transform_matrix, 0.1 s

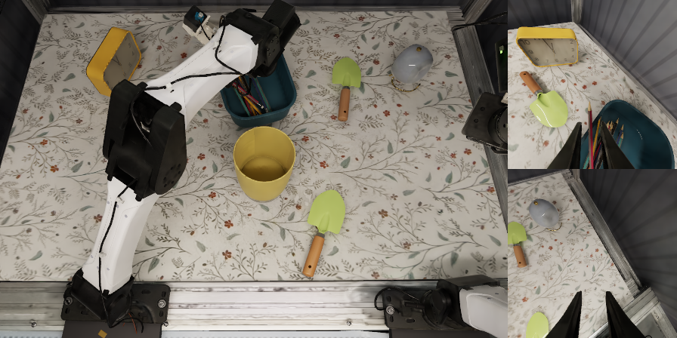R 273 -342 233, 42 -38 -83, -49 -86 15, 33. L 495 143 124, 53 59 -61, 82 -55 17, 27. Camera 0 37 726, 37 1 -93, 2 -100 -1
right matrix: 0.768 -0.486 0.417 0.273 -0.338 -0.861 -0.380 -0.342 0.544 0.151 -0.826 0.233; gripper: 0.033
left matrix: 0.231 0.817 0.529 0.495 0.586 -0.551 0.595 0.143 0.777 0.173 -0.605 0.124; gripper: 0.027

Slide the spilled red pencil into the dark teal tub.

right matrix: 0.766 -0.490 0.416 0.273 -0.339 -0.858 -0.386 -0.342 0.546 0.154 -0.823 0.233; gripper: 0.034
left matrix: 0.229 0.816 0.531 0.498 0.586 -0.551 0.594 0.146 0.777 0.175 -0.605 0.118; gripper: 0.026
